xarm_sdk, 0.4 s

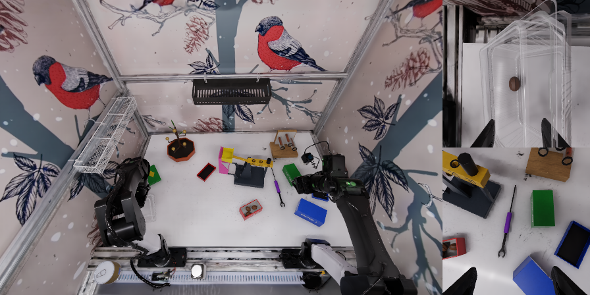R 255 -292 216, 55 15 -82, 27 -96 0, 76. L 200 438 103, -23 33 -91, 97 9 -22, 45. Camera -121 34 899, 64 2 -77, 1 -100 -2
right.set_servo_cartesian([255.2, -292.2, 215.5, -179.9, -34.7, 15.4])
right.set_gripper_position(718)
left.set_servo_cartesian([200.2, 437.8, 103.4, -166.6, -20.0, 90.5])
left.set_gripper_position(425)

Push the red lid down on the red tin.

right.set_servo_cartesian([254.9, -292.2, 215.4, -179.9, -34.7, 15.4])
right.set_gripper_position(721)
left.set_servo_cartesian([201.2, 436.8, 104.9, -166.3, -20.9, 90.5])
left.set_gripper_position(420)
